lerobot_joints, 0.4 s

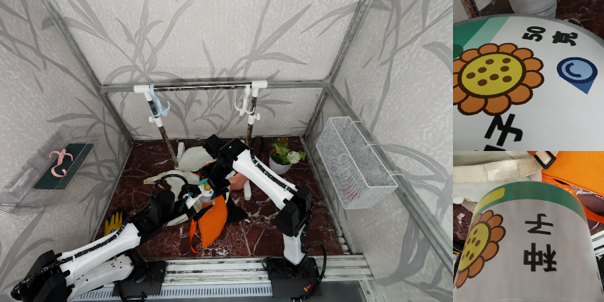R joints 43 109 115 -80 -25 99, 245 25 243, -11 47 -87, -81 -56 -20, 80. L joints -44 59 28 11 9 16, 234 45 196, 57 -75 -34, -82 -53 -21, 92. Camera -116 -52 897, 65 0 -76, -2 -100 -1
{"right_j1.pos": 43.3, "right_j2.pos": 109.5, "right_j3.pos": 114.6, "right_j4.pos": -80.2, "right_j5.pos": -25.1, "right_j6.pos": 99.4, "right_grip.pos": 86, "left_j1.pos": -43.7, "left_j2.pos": 58.8, "left_j3.pos": 27.5, "left_j4.pos": 11.2, "left_j5.pos": 8.7, "left_j6.pos": 15.6, "left_grip.pos": 99}

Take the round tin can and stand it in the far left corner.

{"right_j1.pos": 43.3, "right_j2.pos": 109.5, "right_j3.pos": 114.6, "right_j4.pos": -80.2, "right_j5.pos": -24.9, "right_j6.pos": 99.4, "right_grip.pos": 42, "left_j1.pos": -44.1, "left_j2.pos": 62.2, "left_j3.pos": 29.0, "left_j4.pos": 15.4, "left_j5.pos": 7.3, "left_j6.pos": 15.0, "left_grip.pos": 100}
